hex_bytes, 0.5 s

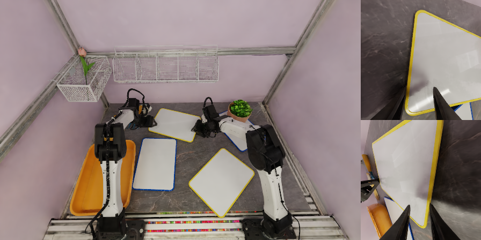R 86 753 527, -51 80 31, 79 58 -21, 34. L -183 770 595, 46 82 34, 89 -39 -24, 48. Camera 793, 0 77 63, 100 0 0

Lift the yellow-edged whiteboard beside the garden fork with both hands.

84774971EBDE7F58F6A2080D7F87F880D8008137B6
